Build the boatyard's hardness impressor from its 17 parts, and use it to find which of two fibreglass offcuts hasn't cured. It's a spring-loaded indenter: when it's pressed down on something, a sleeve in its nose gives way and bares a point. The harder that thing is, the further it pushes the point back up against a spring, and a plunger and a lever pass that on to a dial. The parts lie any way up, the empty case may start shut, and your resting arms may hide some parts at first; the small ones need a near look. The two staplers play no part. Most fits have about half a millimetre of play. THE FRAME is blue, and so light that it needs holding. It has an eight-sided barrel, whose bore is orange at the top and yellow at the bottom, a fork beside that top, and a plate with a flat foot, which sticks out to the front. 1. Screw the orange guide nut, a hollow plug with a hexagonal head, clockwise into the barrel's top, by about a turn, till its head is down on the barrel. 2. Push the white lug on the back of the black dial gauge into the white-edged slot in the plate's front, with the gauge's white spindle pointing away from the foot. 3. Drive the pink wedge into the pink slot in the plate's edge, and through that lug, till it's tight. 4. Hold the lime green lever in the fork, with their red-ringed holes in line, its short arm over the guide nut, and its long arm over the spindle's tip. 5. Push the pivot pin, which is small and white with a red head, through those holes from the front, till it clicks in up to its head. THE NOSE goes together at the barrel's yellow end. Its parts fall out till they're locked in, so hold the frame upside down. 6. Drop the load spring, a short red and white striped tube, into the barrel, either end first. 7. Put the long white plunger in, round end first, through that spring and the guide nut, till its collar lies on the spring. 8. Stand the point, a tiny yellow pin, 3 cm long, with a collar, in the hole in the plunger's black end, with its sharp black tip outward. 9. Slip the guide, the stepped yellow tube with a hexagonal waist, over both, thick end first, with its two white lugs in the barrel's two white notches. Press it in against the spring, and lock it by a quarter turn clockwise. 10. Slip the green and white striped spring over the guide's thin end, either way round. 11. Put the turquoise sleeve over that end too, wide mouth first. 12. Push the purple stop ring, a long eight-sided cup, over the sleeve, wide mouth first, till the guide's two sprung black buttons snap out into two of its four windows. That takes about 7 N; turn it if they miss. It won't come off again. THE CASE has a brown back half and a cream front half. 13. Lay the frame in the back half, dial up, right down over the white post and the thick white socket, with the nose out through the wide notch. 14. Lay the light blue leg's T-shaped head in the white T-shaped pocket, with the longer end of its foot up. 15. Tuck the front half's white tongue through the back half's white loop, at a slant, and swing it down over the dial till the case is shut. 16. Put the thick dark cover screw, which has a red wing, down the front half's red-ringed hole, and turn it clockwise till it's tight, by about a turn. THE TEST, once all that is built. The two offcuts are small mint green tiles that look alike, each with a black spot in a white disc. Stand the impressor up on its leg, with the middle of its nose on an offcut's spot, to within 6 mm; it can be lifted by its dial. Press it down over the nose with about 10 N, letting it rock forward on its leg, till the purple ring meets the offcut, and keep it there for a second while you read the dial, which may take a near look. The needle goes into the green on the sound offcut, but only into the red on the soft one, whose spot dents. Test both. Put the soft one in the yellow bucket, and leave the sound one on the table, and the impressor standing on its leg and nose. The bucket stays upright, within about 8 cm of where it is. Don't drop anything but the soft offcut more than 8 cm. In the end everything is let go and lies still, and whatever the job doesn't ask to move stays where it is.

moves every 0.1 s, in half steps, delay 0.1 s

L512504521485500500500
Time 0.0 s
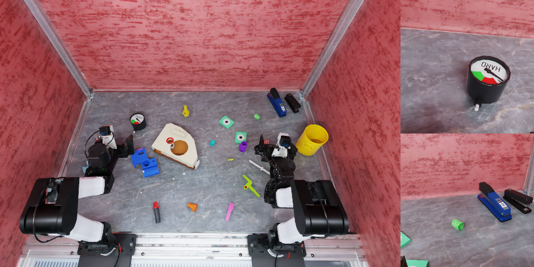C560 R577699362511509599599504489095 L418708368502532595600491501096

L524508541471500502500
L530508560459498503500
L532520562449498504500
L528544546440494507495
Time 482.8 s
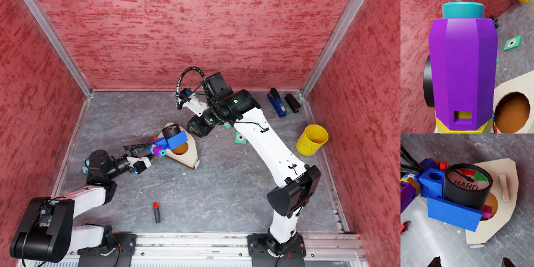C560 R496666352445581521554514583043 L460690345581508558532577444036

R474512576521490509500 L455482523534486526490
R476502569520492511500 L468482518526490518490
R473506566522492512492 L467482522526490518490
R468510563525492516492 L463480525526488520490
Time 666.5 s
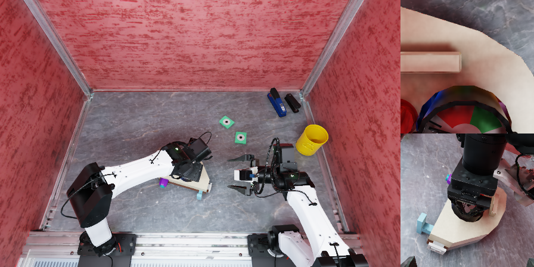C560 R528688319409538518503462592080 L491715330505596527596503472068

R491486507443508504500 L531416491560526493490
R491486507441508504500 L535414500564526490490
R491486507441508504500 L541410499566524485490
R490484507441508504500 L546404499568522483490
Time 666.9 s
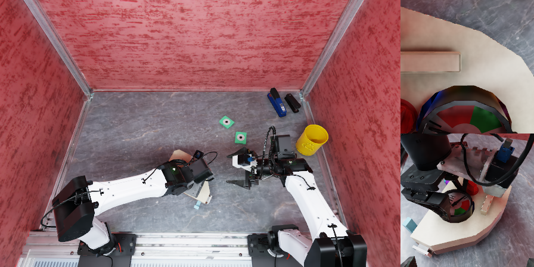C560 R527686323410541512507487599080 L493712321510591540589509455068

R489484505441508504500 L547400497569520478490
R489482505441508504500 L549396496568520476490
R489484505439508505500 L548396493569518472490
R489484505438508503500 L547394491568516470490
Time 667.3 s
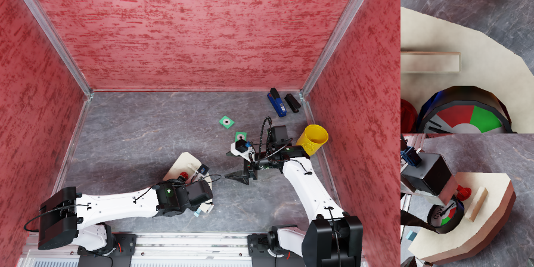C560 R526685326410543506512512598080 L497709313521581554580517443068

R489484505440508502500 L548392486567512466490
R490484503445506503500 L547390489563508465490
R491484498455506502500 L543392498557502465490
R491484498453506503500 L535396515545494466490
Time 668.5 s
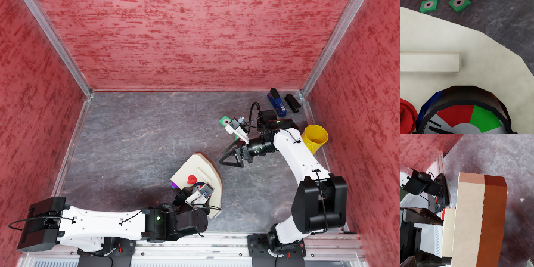C560 R522682331411544487523568570080 L504699306540557571574526438068

R484498501485502504500 L508468512510492491490
R488498501489502505500 L504480507507494496490
R492498502493500504500 L501492502
R494500502495500504500
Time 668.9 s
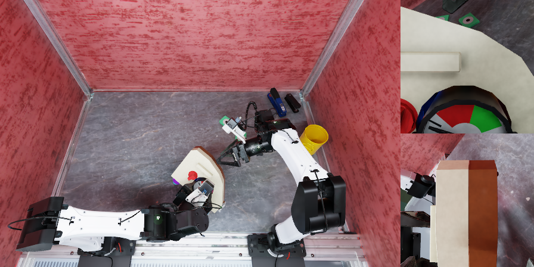C560 R520682331411543486525571566080 L505694308540551576577525442068

R494500500495500504500 L498506499
R494498500495500505500 L498508499
R496498501 L498508499
R498500501 L498508499
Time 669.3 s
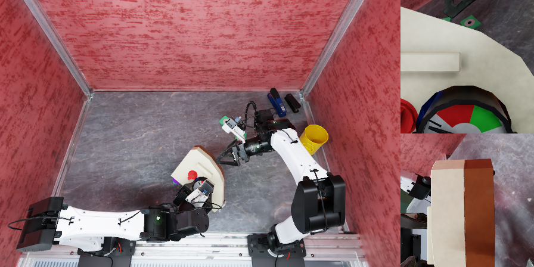C560 R519681331410542486524572565080 L505693308540550577578526443068

L498508499
L498508499
L498508501
L500506500
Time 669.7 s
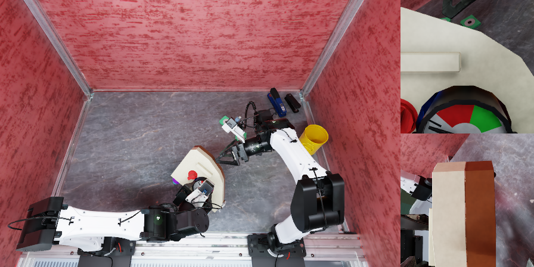C560 R519681331410541485523573564080 L505693308540550577578526443068

L500506500
L500506500
L500504500
L502504499
R484506496503498497500 L501504498
R471512492 L501504498
R464514490505498496500 L502504499
R469506494510500497500
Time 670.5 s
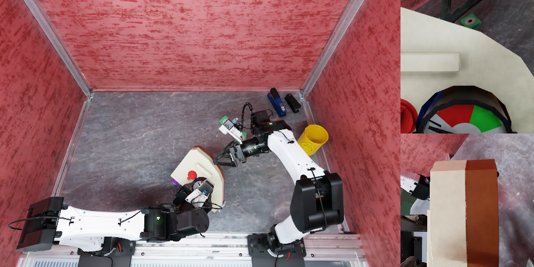C560 R516684329410541483522574563080 L505694308540551577578526443068

R478498502512502497500
R481496507512504497500
R483500507510504497500
R485504504507504496500
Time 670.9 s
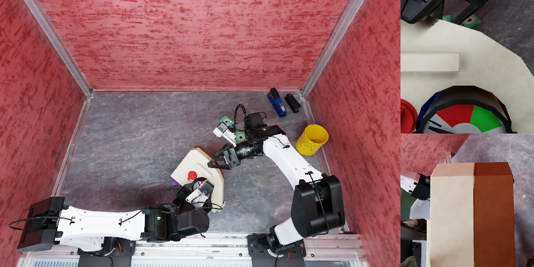C560 R512685328410540482521574564080 L505694308539551576578526443068

R485502504507504496500
R485500504509504495500
R491496505509504495500
R495494505510504497500
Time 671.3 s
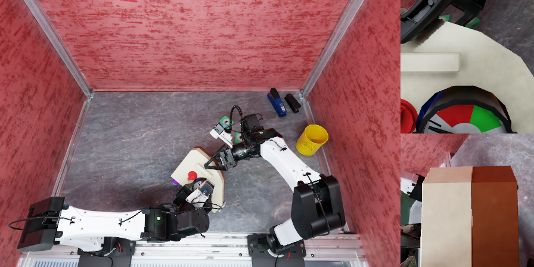C560 R509686328410541482521574564080 L505694307540551576577526442068

R500494506510504497500
R499494504507502496500
R501494504507502496500
R501494504507502496500
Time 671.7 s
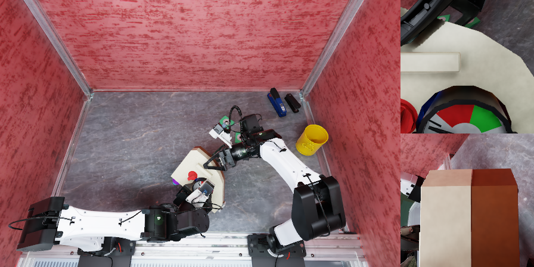C560 R509686328410541483522574564080 L505694307540551576577526442068

R501492504508502498500
R499492504506502498500
R499496502
hold
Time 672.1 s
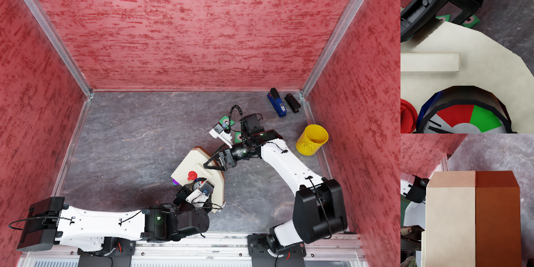C560 R509686328411542485523572566080 L505694307540551576577526442068

hold
hold
hold
R500498500500500500460
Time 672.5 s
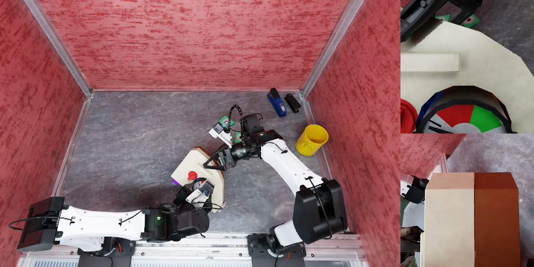C560 R509686328411543485524572566080 L505694307540551576577526442068

R500500500500500500460
R500500500500500500460
R500498500501500502460
R500498500501500502460
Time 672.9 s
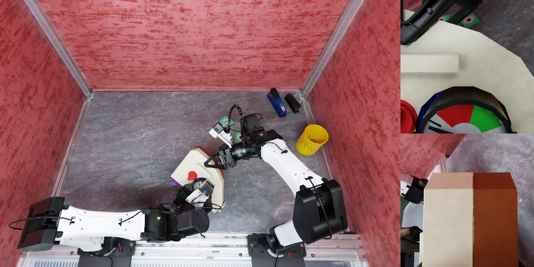C560 R509686328411543486524572566056 L505694307540551576577526442068

R500498500501500502460
hold
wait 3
R500500500 L500500500500500500523
R500500500500500500490 L500500500500500500523
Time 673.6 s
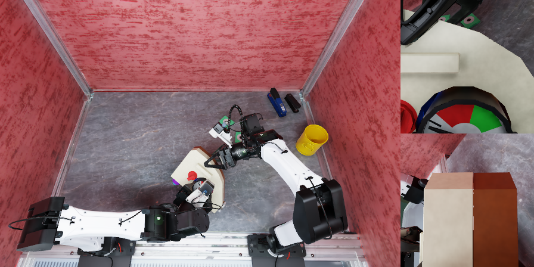C560 R509686328411543486524571566056 L505694307540551576577526442068

L495492489500500500521
R497492497 L479498477497500505500
R496486493496496507490 L467500457493498506500
R496486493496496507490 L459502443488496503500
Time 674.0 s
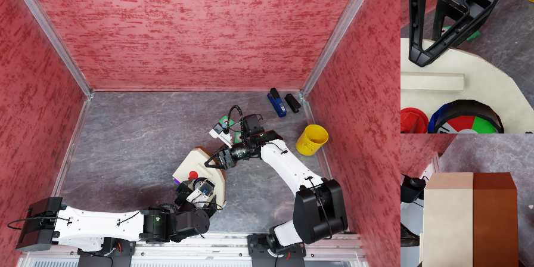C560 R510688329412546488527569567056 L507689307542546578579523444089

R515478516504504499490 L470522469482490497500
R534472540512512490490 L480546502479484491500
R537470550515514487490 L485560519479482493500
R552472564521520477490 L495570526478482490500
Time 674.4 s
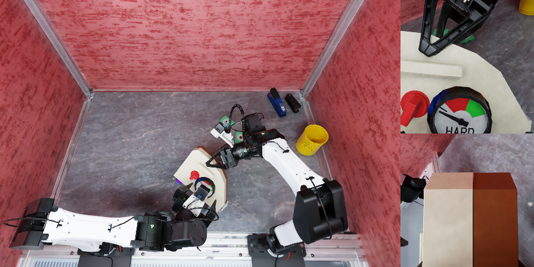C560 R512686331413548490530569567056 L506685303544544578583513446089

R560482564523520471490 L503582524477484486500
R554490551517518472490 L501582518478488490500
R560494556518520468490 L505584517475490486500
R565498560519522465490 L510582520474492480500
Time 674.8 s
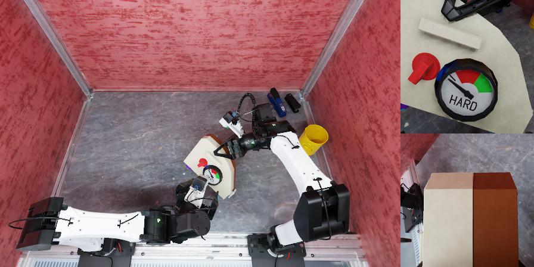C560 R519682339418557503542558569056 L508688308541542581589499455089

R557498552516518470490 L506580515475494486500
R564500563520520467490 L510584514475494484500
R569504568519522463490 L516584514476494480500
R559504562517520466490 L512582511477496486500
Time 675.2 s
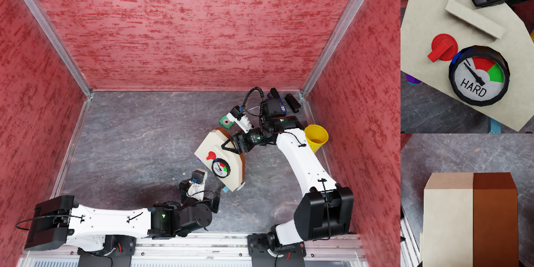C560 R527682345426566513555547569056 L511691313542540582591482462089

R568506570519522463490 L510586514475494484500
R575506574520524461490 L513582515476494480500
R567506568517522466490 L512580511477496484500
R553502554515516473490 L511588516476494480500
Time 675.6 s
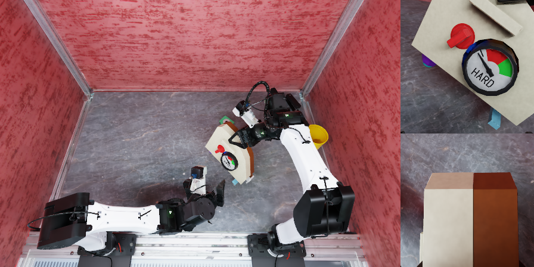C560 R535682352437574523567536566056 L514695318542537583589467469089

R534500538513510482490 L512588520474494476500
R521496531513506486490 L514594527473492470500
R519494530511506488490 L516596529472492468500
R519494530511506488490 L520592527471492465500
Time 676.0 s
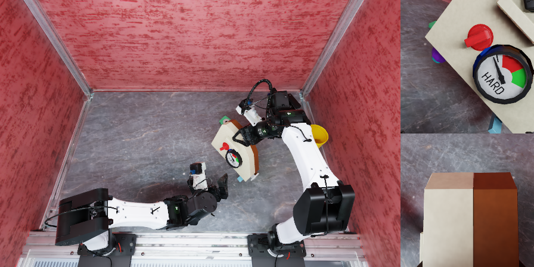C560 R538683354442577526570531564056 L517701324542534584584450478089

R516494529512506490490 L522590527473492462500
R516494527510506491490 L525584528474492460500
R512496521509504493490 L530580531475494457500
R531498537511510487490 L532572530477494457500
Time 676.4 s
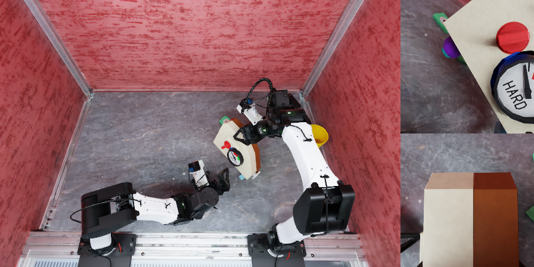C560 R540683356445579529572527563056 L520709331541531586572432490089

R550504552514518477490 L529570529478496459500
R549504548512518478490 L521562517479500469500
R556508551513520473490 L511554503482506482500
R553508547511518474490 L506548492484508494500
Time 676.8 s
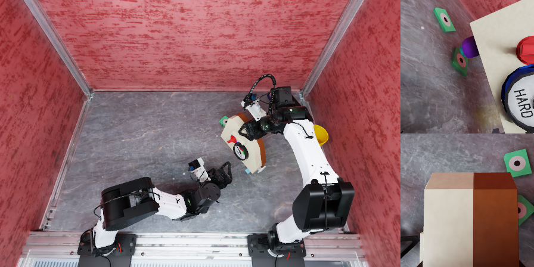C560 R546684362455582536579517559056 L524713337541525588556417497089

R551508546511518474490 L504550486486510502500
R542504538511516480490 L502556487486510508500
R534510532510512485490 L500560485485512513500
R526512526509510487490 L500562485485512515500
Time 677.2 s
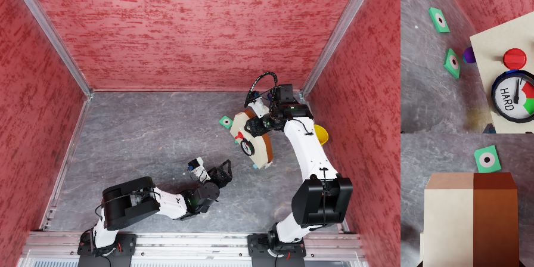C560 R552686367466585541584507554056 L524712338542522588550414498089

R521518523509508489490 L498558486487510514500
R520520519507508490490 L495546489489506513500
R516526512504506493490 L492532494493504510500
R512530507502506493490 L493518496495502505500
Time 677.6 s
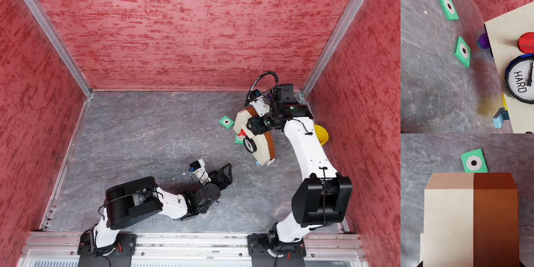C560 R554686370471584545585502552056 L525718336545528585554416500089

R510532505501504496490 L494508500
R507532504501504496490
R507526504 L500496500
R507520504 L500496500
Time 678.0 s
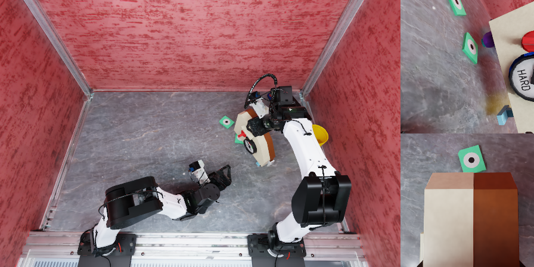C560 R555689370472585545586501551056 L524720336545531584556417501089

R507516504 L500496500
R507514504 L500496500
R507514502 L500496500
R507514502 L500494500
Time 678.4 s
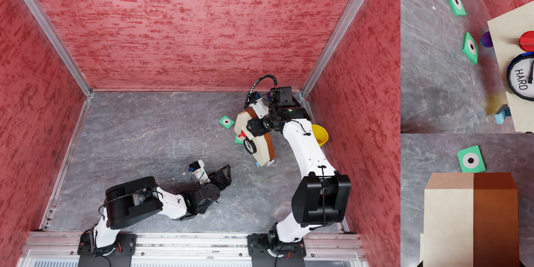C560 R555690370472584546586501551056 L524720336545531584556417501089

R506514500 L500496500
R506510500 L500496500
R504506501 L500496500
L500496500
